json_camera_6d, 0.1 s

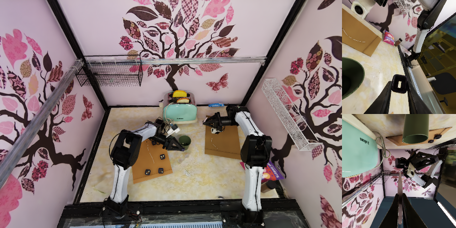R 206 51 869, -98 8 17, -5 76 -65, 9. L 50 195 840, 90 40 -14, -18 7 -98, 31. Camera 907, 0 -65 -76
{"right": {"position": [0.206, 0.051, 0.869], "rotation": [0.183, 0.645, 0.742, -0.046, 0.759, -0.649], "gripper": 0.009}, "left": {"position": [0.050, 0.195, 0.840], "rotation": [0.387, -0.912, -0.135, -0.180, 0.069, -0.981], "gripper": 0.031}}

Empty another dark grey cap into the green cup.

{"right": {"position": [0.206, 0.051, 0.869], "rotation": [0.183, 0.644, 0.743, -0.046, 0.761, -0.648], "gripper": 0.000}, "left": {"position": [0.035, 0.190, 0.836], "rotation": [0.234, -0.722, -0.651, -0.331, 0.570, -0.752], "gripper": 0.020}}
